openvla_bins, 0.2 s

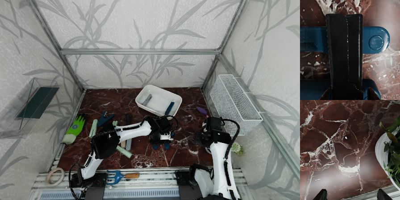R 306 244 755, 8 36 93, 96 21 -16, 58. L 55 279 859, 19 61 77, 4 78 -62, 42. Camera 891, 1 -63 -78

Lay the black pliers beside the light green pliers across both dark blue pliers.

126 128 129 128 128 128 159 123 105 101 127 124 128 114
